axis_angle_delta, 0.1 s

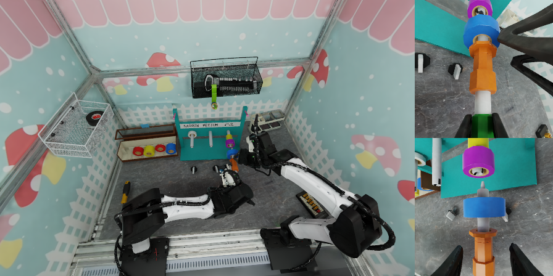R 313 -141 187, 51 40 -76, -6 -87 -49, 51. L 232 -111 148, 81 -35 -46, -5 -84 54, 21. Camera -96 34 852, 64 -3 -77, -7 -100 -1

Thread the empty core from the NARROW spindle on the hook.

right position: -0.2 0.2 0.5; rotation: 0.58 -0.64 0.50 1.2; gripper: 5.2
left position: 0.2 0.3 0.0; rotation: 0.32 -0.77 0.56 1.1; gripper: 0.0
